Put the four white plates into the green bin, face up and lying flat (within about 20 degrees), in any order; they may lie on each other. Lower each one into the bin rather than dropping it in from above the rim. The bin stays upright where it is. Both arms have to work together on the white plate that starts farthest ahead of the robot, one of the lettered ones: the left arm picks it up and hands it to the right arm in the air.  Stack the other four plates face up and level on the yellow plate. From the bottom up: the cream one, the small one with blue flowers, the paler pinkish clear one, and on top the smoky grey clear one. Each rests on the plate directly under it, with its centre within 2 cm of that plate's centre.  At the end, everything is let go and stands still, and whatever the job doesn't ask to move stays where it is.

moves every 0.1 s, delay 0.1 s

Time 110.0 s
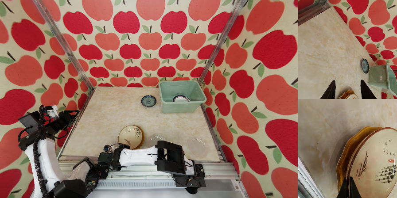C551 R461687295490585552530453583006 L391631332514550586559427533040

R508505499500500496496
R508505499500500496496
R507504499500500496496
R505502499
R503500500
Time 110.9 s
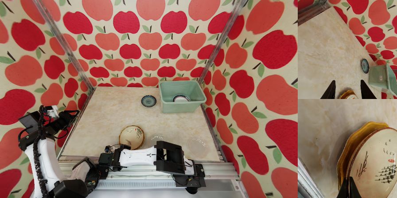C551 R463688294493585552528452583006 L391631332514550586559427533040

R498498501
R498498501
R498498500
R498498500
R498498500
R497499501
R495501502
R495502502
R496503502
R498501503500500501514
R499498505500500501510
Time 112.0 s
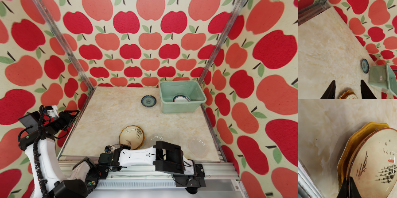C551 R462689295493585553528451583007 L391631332514550586559427533040

R499497503499500501507
R498498497496499501500
R496494494496499501500
R495490491496499501500
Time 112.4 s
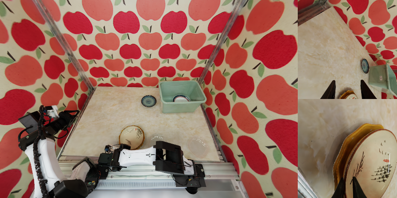C551 R462687296493583555528448581015 L391631332514550586559427533040

R494486488495499501500
R496484486495500500500
R498480483495500499511
R500477481494500499512
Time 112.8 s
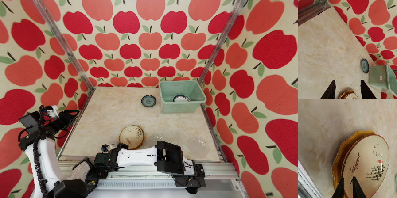C551 R458679295491582557529448580019 L391631332514550586559427533040

R503488483493500498507
R506498488493500497500
R508507491493500497500
R506508491493500498500
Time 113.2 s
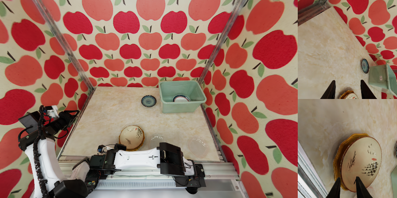C551 R458674293492582557528447580026 L391631332514550586559427533040

R504508492493500499500
R503507492493500499500
R503507492493500499500
R502507492494500500500
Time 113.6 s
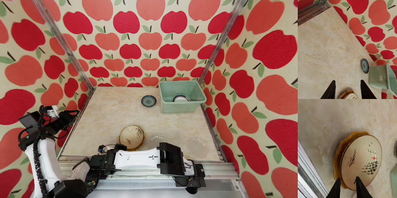C551 R459675292492583556528448581026 L391631332514550586559427533040

R501506494495500500500
R501504496497500500500
R501502498
hold
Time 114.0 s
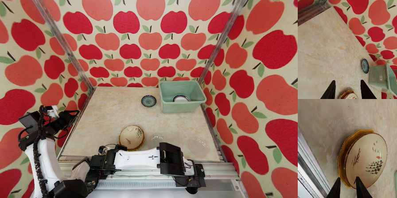C551 R459676291492585552528452583026 L391631332514550586559427533040

hold
hold
R499498501
R500498501
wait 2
R499498501
R500498501
R501496506
R503493510502500500500
R506490519502499499500
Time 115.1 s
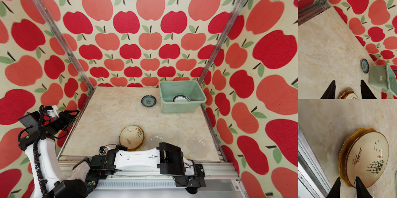C551 R460676291493585552528452583026 L391631332514550586559427533040

R509489527503499498500
R512489538505499496500
R512490542506498496500
R513493544506497495500
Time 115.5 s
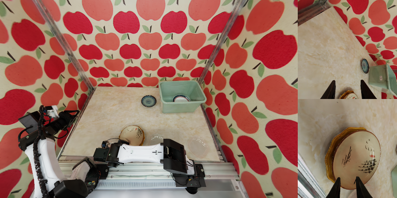C551 R464673302495584554529450581026 L391631332514550586559427533040

R513494545506497495500
R512495546507497495500
R511496546507497495500
R511498545507497495500
